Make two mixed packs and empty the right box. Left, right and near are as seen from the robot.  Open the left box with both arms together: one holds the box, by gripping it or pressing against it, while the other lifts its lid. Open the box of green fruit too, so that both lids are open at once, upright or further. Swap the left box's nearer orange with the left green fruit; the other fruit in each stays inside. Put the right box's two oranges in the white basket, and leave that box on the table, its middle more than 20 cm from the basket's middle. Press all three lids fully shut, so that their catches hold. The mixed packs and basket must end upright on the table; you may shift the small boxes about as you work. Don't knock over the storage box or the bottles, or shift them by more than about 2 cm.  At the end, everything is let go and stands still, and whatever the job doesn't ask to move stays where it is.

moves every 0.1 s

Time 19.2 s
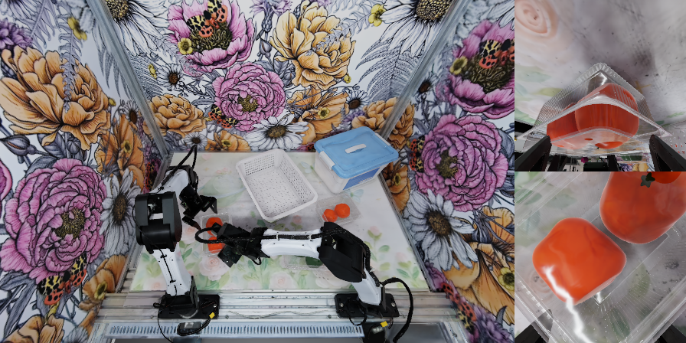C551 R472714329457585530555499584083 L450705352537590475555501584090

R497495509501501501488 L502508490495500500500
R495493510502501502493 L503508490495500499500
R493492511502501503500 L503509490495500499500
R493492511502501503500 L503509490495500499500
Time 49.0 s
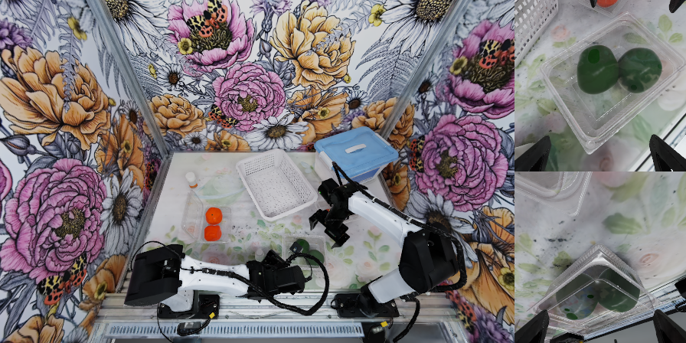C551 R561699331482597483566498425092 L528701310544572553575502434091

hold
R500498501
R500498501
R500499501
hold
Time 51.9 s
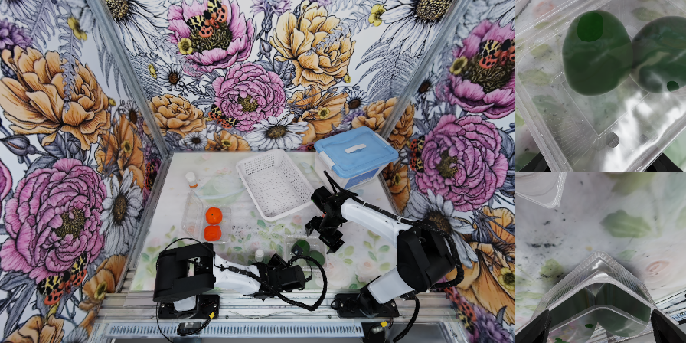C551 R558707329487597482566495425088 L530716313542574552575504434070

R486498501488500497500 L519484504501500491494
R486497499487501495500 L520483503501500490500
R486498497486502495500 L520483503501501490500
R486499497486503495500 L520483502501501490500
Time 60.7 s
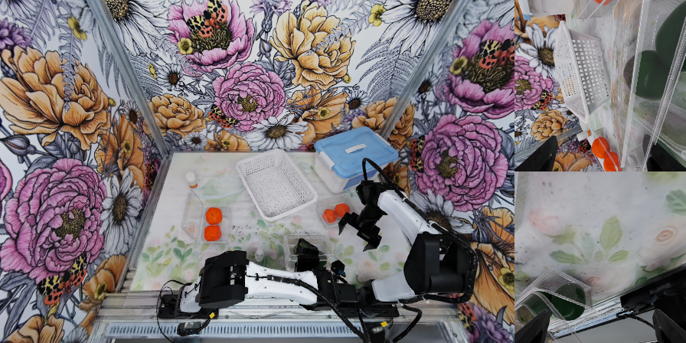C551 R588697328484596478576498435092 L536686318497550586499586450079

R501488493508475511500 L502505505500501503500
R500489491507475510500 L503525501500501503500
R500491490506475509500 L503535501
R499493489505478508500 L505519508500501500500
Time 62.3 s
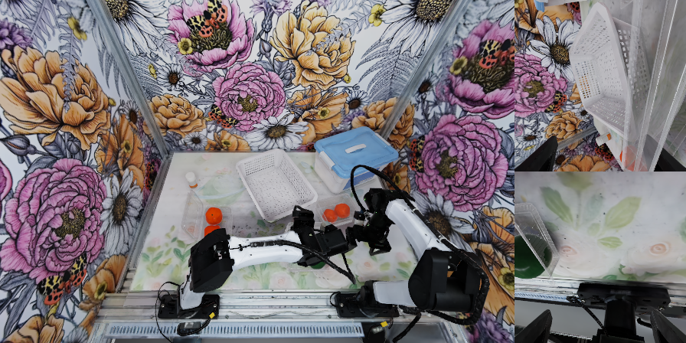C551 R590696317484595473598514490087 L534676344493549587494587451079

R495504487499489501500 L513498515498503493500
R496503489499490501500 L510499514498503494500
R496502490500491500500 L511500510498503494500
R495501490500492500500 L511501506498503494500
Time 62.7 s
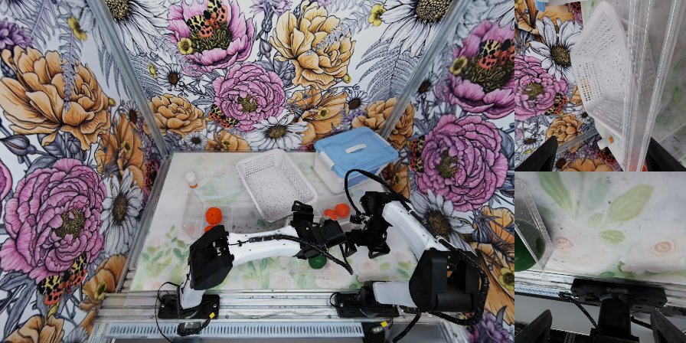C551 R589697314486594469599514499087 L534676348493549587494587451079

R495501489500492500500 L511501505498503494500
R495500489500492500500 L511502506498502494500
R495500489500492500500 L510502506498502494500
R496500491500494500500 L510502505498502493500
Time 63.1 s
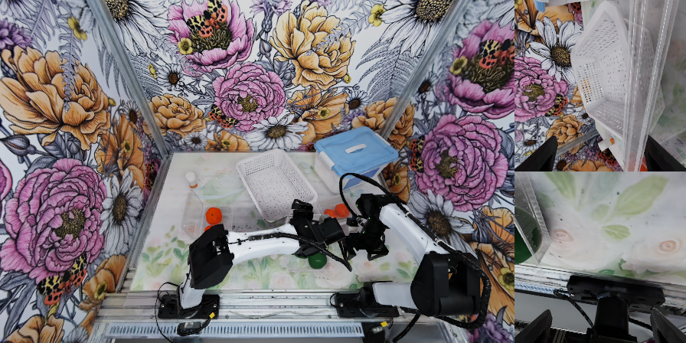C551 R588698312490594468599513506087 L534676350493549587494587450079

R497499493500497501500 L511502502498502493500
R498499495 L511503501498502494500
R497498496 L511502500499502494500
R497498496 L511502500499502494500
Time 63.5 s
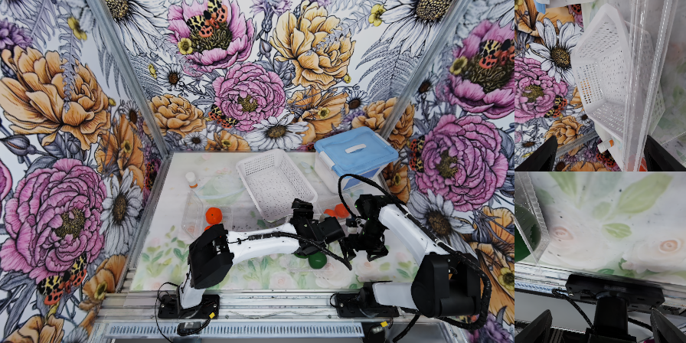C551 R588698311490594467599513507087 L534676350495550587495587450079

R498498496 L509502500499502495500
R498498496 L506502500499501496500
R498499497 L503501500
R498500498 L501500500
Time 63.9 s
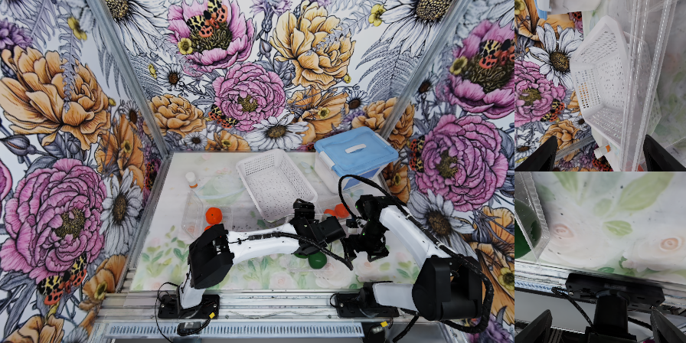C551 R588698310490594468599513508087 L536676350498551586498586449079

R498500499
hold
hold
hold
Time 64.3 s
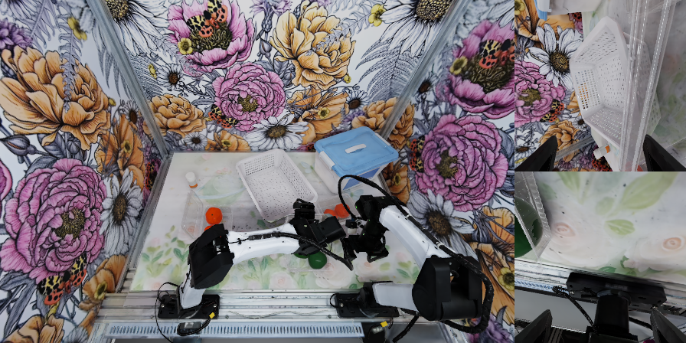C551 R588698310490594467599514508087 L537676350498551586498586449079

hold
hold
R497502495499496499495 L498489489
R494503489499492498495 L496479479500500499500
R494504487498491498500 L496472473
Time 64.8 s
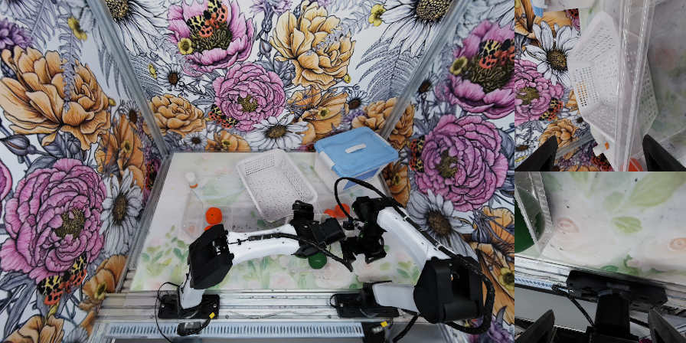C551 R586698308492594466598514514083 L535676348497552585497585448079

R493504486498491497500 L491469472495501502500
R492504486498490496500 L484473474490502507500
R488503486498489495500 L470486480484505511500
R487502487499489495500 L459498482479508514500
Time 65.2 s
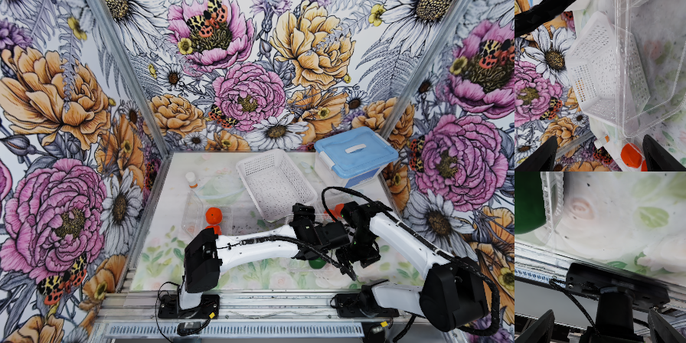C551 R582699303499593463595513529083 L532669341498559580492580441079

R485500492499490495500 L452505487477511513500
R482498496500491495500 L449510491476513512500
R488498500500496496500 L466511493482511509500
R486496504502497497500 L472513493483512508505
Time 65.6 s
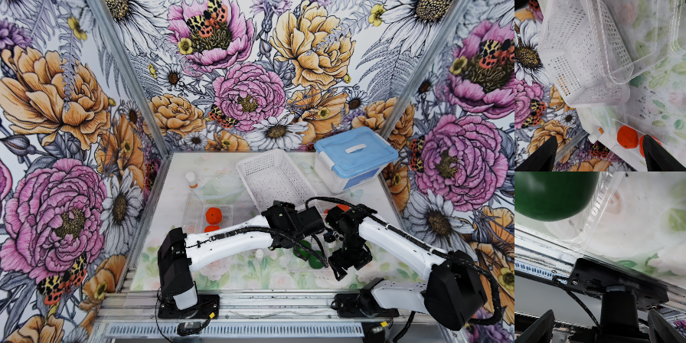C551 R577699300507593463590510541083 L517670340497573568482566427080

R484494506503496498500 L472516493482512509505
R484494506504495498500 L472516494483511509500
R482493507505494498500 L467512497483510508500
R480492509506494498500 L466513495482511508500
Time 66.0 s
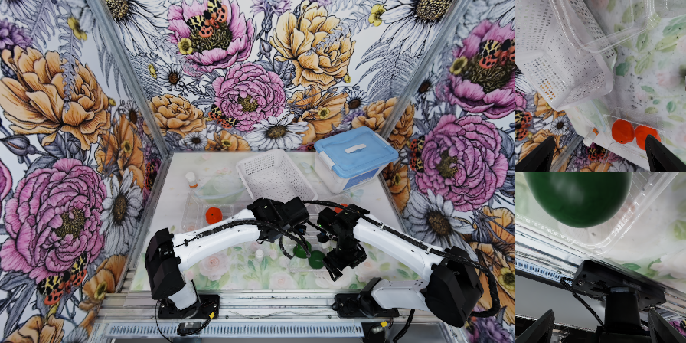C551 R573698301510593466587508548083 L508673340496582558474555421083

R483492509505495499500 L471512494484509507500
R482491513507495499500 L469513495483509507500
R480491515509493499500 L468514495481510508500
R482492515509494499500 L471513495483509507500
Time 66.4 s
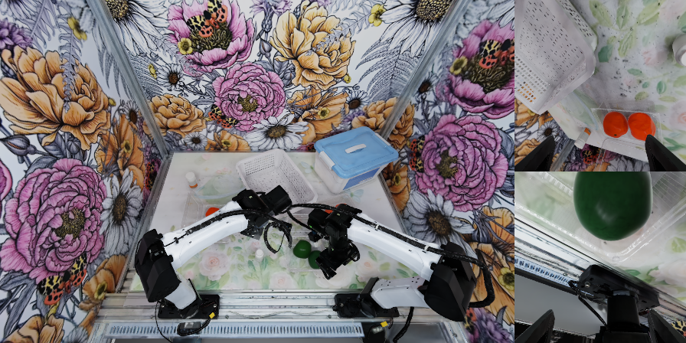C551 R565695302513595472581506558083 L496677342493590543468539414083

R481491517511493500500 L470515494482509508500
R480490520513493501500 L469519492480511509500
R480491521512494501500 L471518493481509508500
R477490523514492503500 L467517493480510509500
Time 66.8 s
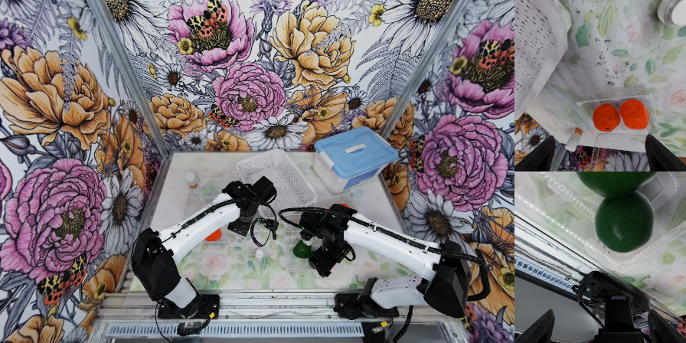C551 R560692305514597481575502566083 L485680344488594531463525411083

R476489525517491504500 L466518492478512508500
R478490523516492504500 L470517492480511508500
R476488525518491506500 L468517494478513508500
R474487528521489507500 L467515495477516507500
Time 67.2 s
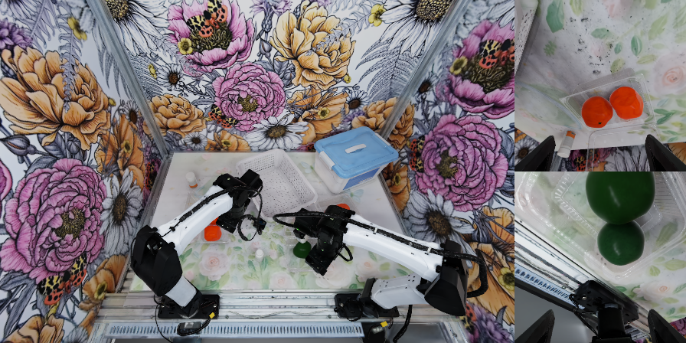C551 R555689308512599494568496573083 L475684345484597518456509410083

R477489525518491507500 L474512495480513505500
R477492523520490507500 L473511496479514505500
R479495521520489507500 L475510496478515505500
R481496518518490506500 L480509496481513504500
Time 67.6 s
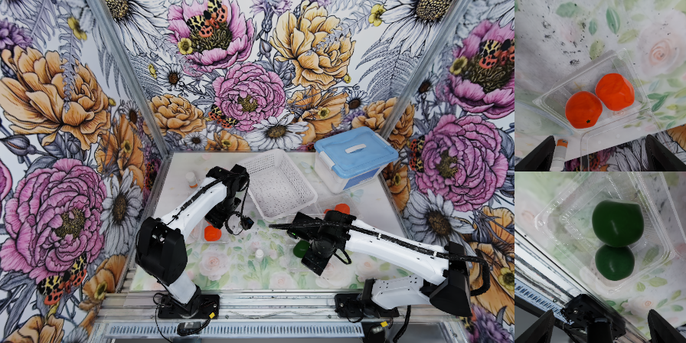C551 R550688311508599509559488580083 L465687347479598503449492414083

R482501515519490507500 L481510498479512504500
R481504514520490508500 L485509498478511504500
R482504512518491508500 L488508499480509504500
R484505516514496507500 L493509495484507503500
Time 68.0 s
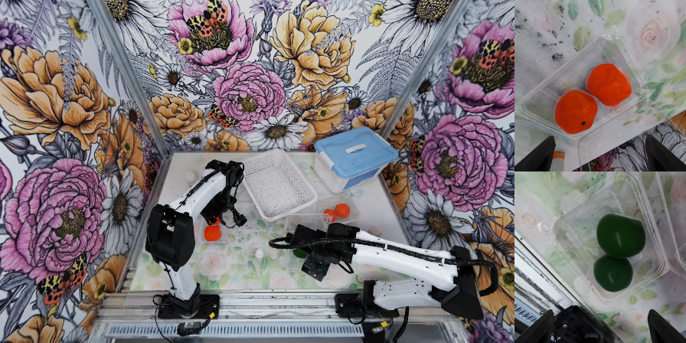C551 R549690310504598520550481585083 L460690350475597492445480419083

R486506519510499506500 L497506492489506501500
R489508518508501504500 L499504494491504501500
R490508516506501504500 L499505495492503501500
R490507515506501504500 L500506496492502501500
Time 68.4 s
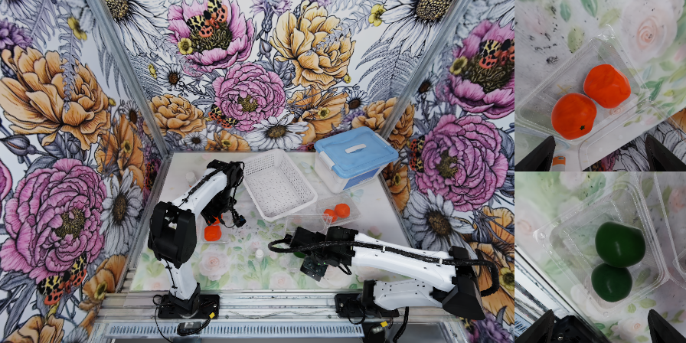C551 R548693312502597524548478585083 L459692350474596489443476422083

R491507515505501503500 L500506497493502500500
R491508515505501503500 L500505498494502500500
R492507515505502503500 L500505499494502500500
R492506514505502503500 L501504498494502500500
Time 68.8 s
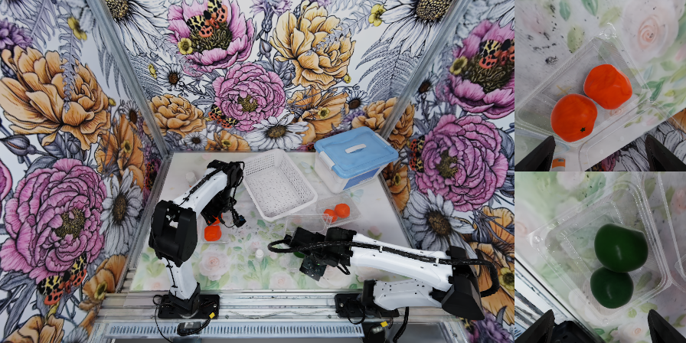C551 R548695312501597524548478585083 L459693350474596488443475422083

R492503513505502503500 L501504497494502500500
R492501512505502503500 L501502497494502500500
R492500512505502502500 L501502496494502500500
R493500512505502502500 L500502496494502500500
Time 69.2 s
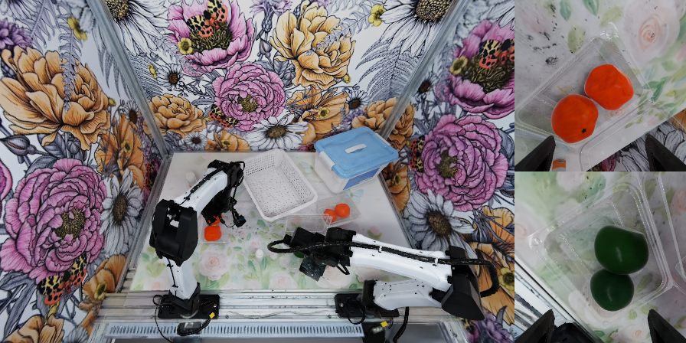C551 R547696313501597525548478585083 L459694351474596488443474422083

R493500512505502502500 L500502496494502500500
R494499510504502502500 L500501495495502500500
R496499507503501502500 L500500494496501500500
R497499504 L500499495497500500500
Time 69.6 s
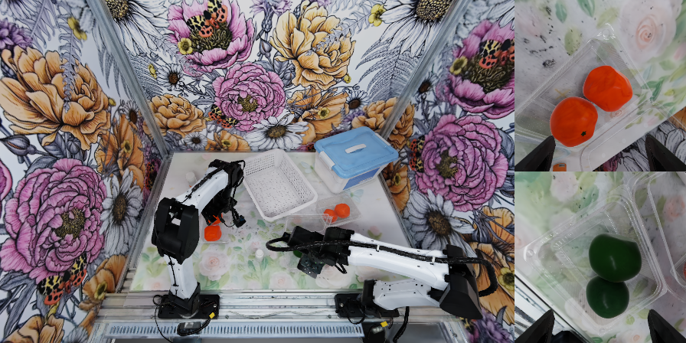C551 R546696315500596528549475584083 L459694350473595485441472424083

R498499502 L501499496
hold
hold
hold
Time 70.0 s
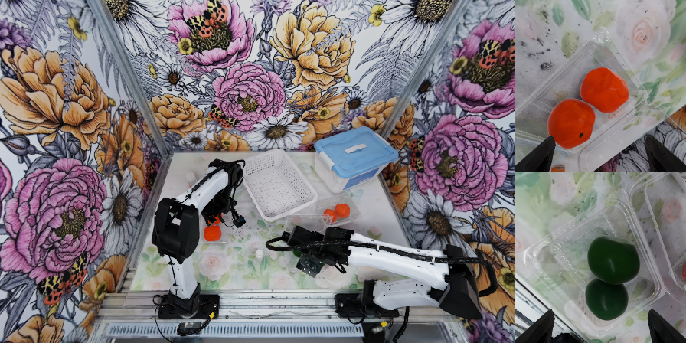C551 R546696316499596529549475583083 L459694350474595484442471424083

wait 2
R500497498501503500500
R500494496503506500500
R501506503503506500500 L496514496501500500506
R502519511502504500500 L493528491501499500506
R502527517 L490536488
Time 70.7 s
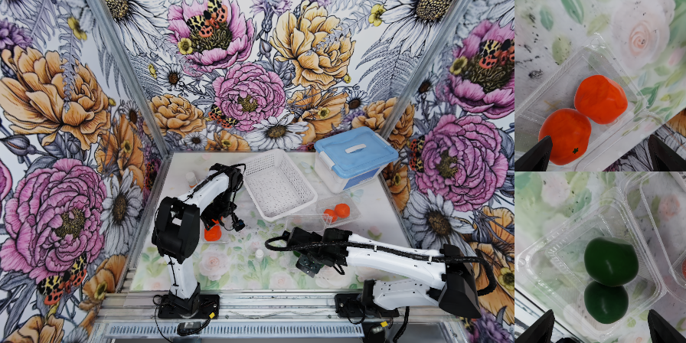C551 R546699317501595531553473580083 L458700346472594479442466426088

R502529518 L491530495505499498500
R497525517 L492523503508499497500
R492521512502498503500 L494517507509500497500
R491519508501498503500 L496515507507500498500
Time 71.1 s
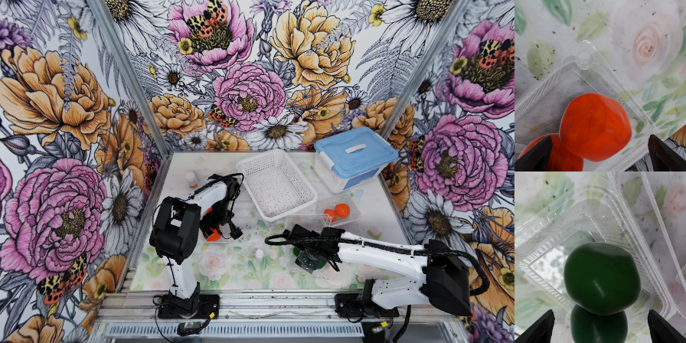C551 R548706322503595531554472579083 L455708344473594479443467425088

R488517502501498503500 L498513508506501498500
R487516499501499503500 L499513508505501498500
R488516499 L498515506504501499500
R489517501 L497517504
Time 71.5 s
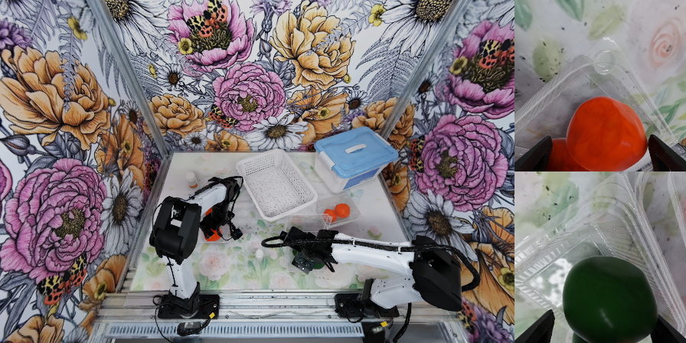C551 R545712323502595531554472580083 L455712345474595483442471424088

R491514501 L496517503
R493512501 L495516502
R495508499 L496511503
R496505498 L496508502
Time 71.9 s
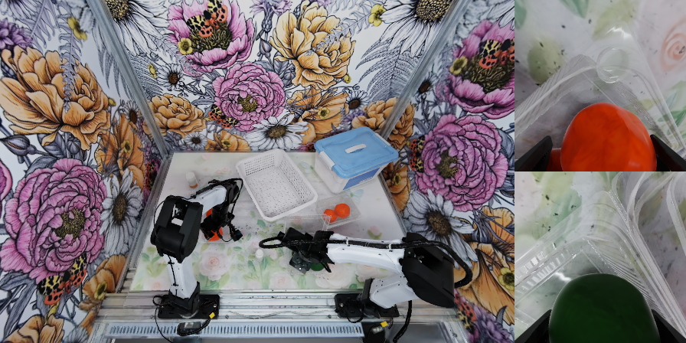C551 R544715324501595532554472579083 L455715346474595484443471423088

R498504497499500500495 L497506501501501500495
R499503497499500500495 L497505500500501500495
R499503497499500500491 L496505500500500500491
R499502497499500501491 L496505499500500500491
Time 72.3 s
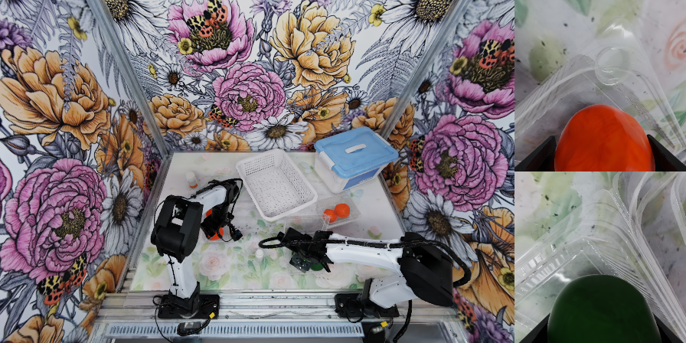C551 R544716324501595532554472579073 L455716346475595484442472423079

R499501497499500501491 L497504499500500501491
R500500500500500500491 L500500500500500500491
R500500500500500500491 L500500500500500500491
R500500500500500500491 L500500500500500500491
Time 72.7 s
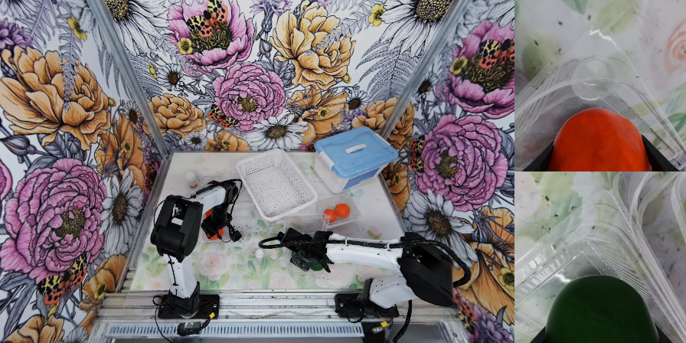C551 R544716324501595532554472579063 L454717346475595484442472423066

R500500500500500500491 L500500500500500500491
R500500500500500500495 L500500500500500500491
R500500500500500500495 L500500500500500500495
R500492496500500500495 L502492502500500500495
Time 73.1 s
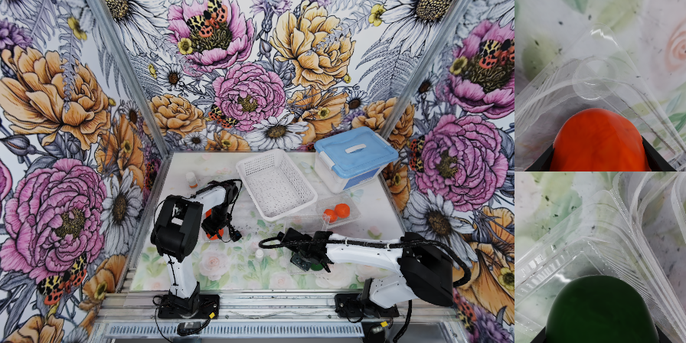C551 R543716324501595532554472579063 L454717346475595484442472423064

R500485492500499500506 L504484503501500500495
R500472488 L507471505501500500506
R500459487 L510459507
R499443485 L514444508
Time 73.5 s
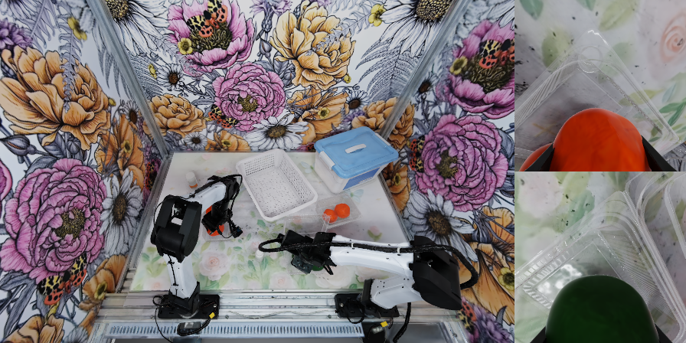C551 R542709320500595532553473581063 L456710349475596485442473423065

R502434481 L517433506
R507451485 L512447499
R513473491499502497500 L505468490497499501500
R516492496499503495500 L499486484495499502500
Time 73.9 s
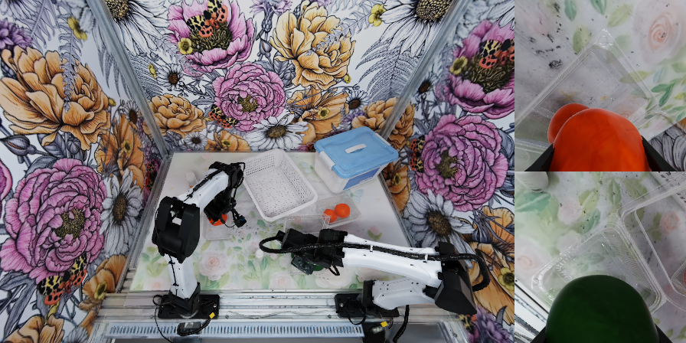C551 R540696316497595532553474581063 L459698352475596487441474423065

R512496499499502496500 L500490488497499501500
R507495501 L502491492
R505495501 L503492495
R503495502 L503492497
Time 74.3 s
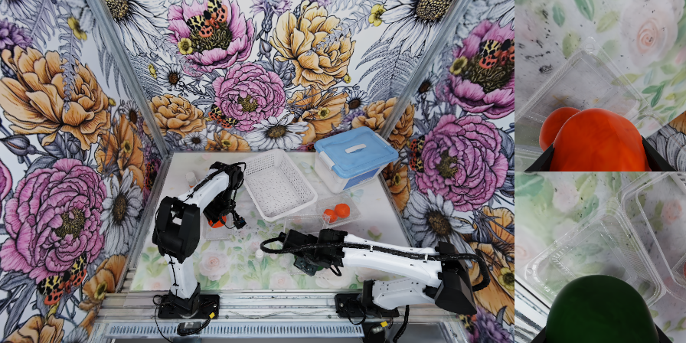C551 R543696315501595530553474581063 L459697349474595483442470424065

R501495503 L502493499
R500495503 L501494501
R499496502 L501495502
R498497501 L501497502
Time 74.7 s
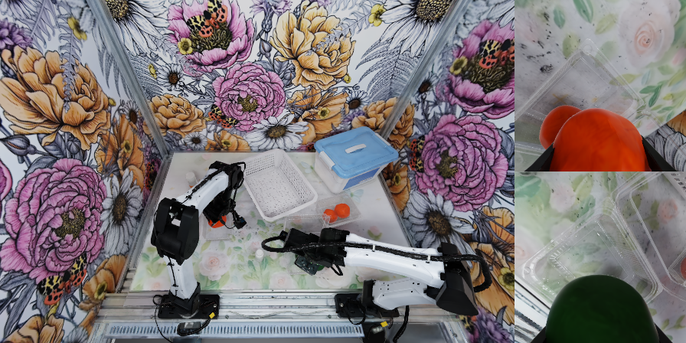C551 R543695315501595531553473580063 L459695349474595484442472423065

L501499502
hold
hold
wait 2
R508496503 L513496494501501499500
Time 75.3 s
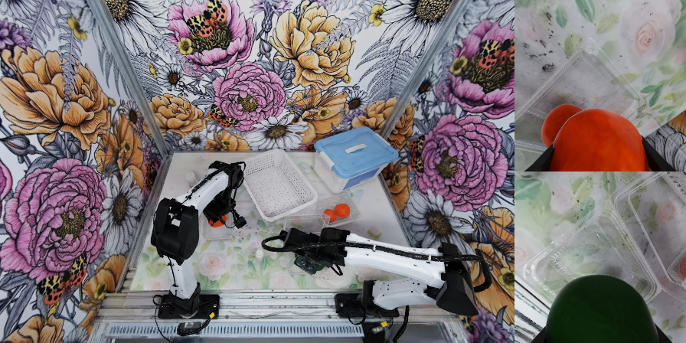C551 R543694316500595532554473580063 L460695349474595485442472423065

R517491507499500501500 L525490488503502498500
R525486510498500502500 L535485482504502496500
R520489505497498502500 L526487486503500496500
R519491502496496501500 L525489485503499497500
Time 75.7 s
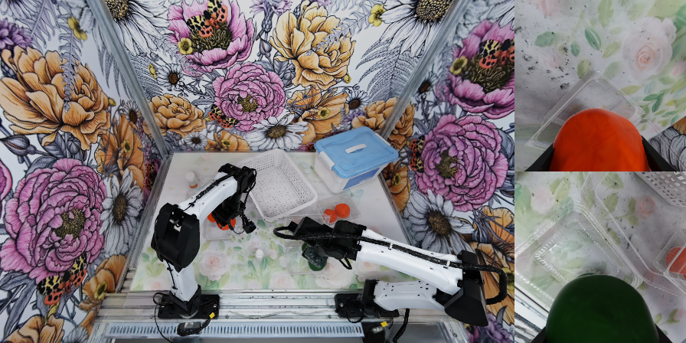C551 R549689320498594533558474577063 L470691345477597490438477425065

R519491502494495501500 L528493484502499497500
R523487505494496502500 L534493481503500497500
R524484506494496503500 L539494479503500497500
R522483505494494503500 L539496481503499497500
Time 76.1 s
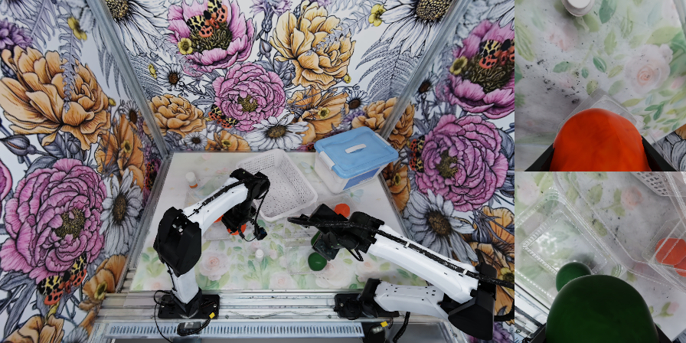C551 R558685324497595530560478577063 L481689339479598493434481427065

R521485504494494503500 L538498481502499498500
R520487504494493503500 L538499481502499497500
R519487504495493503500 L539500481502498497500
R518487504495493504500 L539502482501498498500
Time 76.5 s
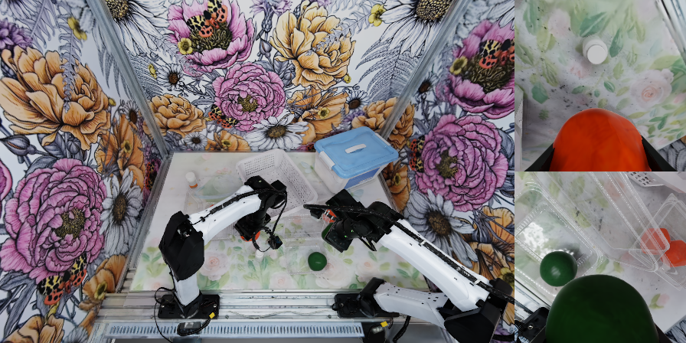C551 R567679328495596527562481577063 L494687332483599498431487429065

R509491501496492503500 L528504489
R508493502497492503500 L528507489500498500500
R509493503498493504500 L530508487500498500500
R513491507498495504500 L538508484501499499500
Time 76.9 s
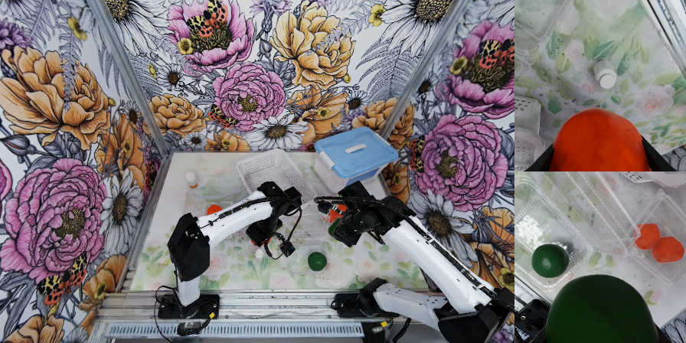C551 R572676330494596526561483577063 L504686327485599500430489429065

R508493505499495504500 L530508488
R506493505500493504500 L530510489500499499500
R508493506500493505500 L532511490500498499500
R512490510502495505500 L540511488500499498500
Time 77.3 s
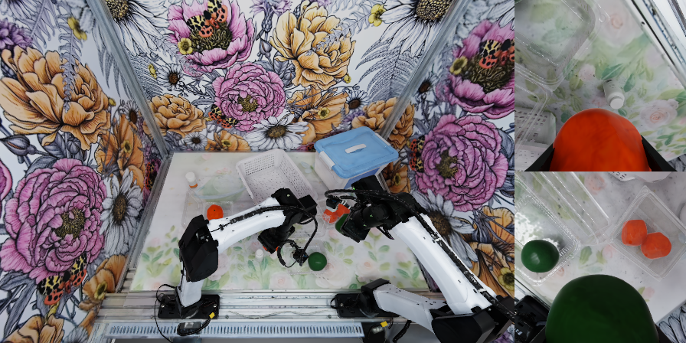C551 R578673333492596528562483577063 L514686322488599501429492430065

R506493507502494505500 L531511490
R504494508503493504500 L530513490499499499500
R506494511505493505500 L533515491500499499500
R509492515507494505500 L537516491500500498500
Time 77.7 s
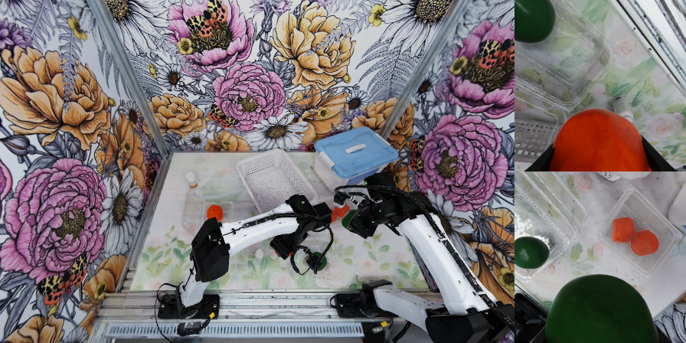C551 R584671335491595530562482577063 L524688318490600502428494431065

R510490517509494506500 L537518490500501499500
R508490517510493506500 L533518494500501499500
R506490516510493506500 L529517498
R502491514509493505500 L522516499500500500500
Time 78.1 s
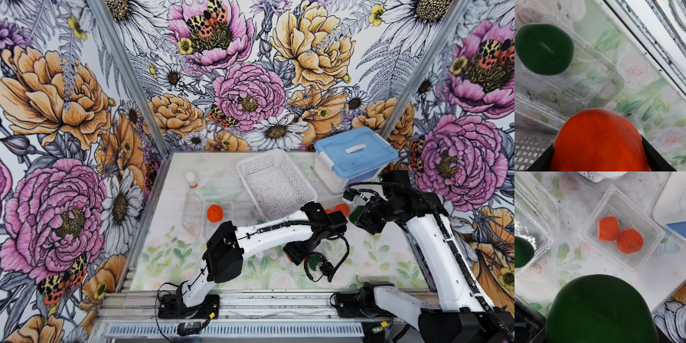C551 R590670339489593535562479575063 L534690315493600503426496433065

R501492513508493505500 L516516501
R501492512508494505500 L512516502
R501493511507495505500 L510516504
R500493511507495505500 L509516504
